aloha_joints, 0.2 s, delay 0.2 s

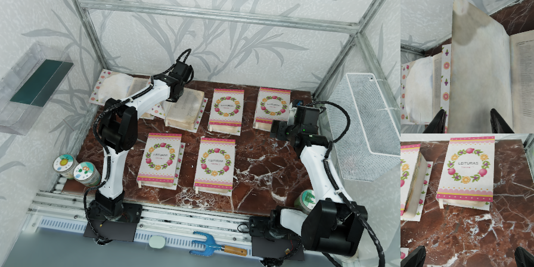R joints -3 67 50 -28 1 -1, 341 -321 188, 70 -3 -72, -5 -100 0, 93. L joints -24 123 105 -40 -40 7, 517 185 164, 63 39 -67, -11 -81 -58, 45. Camera -183 -19 918, 54 3 -84, 9 -100 2
[-0.422, 2.138, 1.834, -0.691, -0.692, 0.116, 0.48, -0.050, 1.175, 0.880, -0.481, 0.016, -0.009, 1.00]

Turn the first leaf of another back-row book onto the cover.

[-0.350, 2.076, 1.805, -0.662, -0.627, 0.199, 0.48, -0.050, 1.175, 0.880, -0.481, 0.016, -0.009, 1.00]
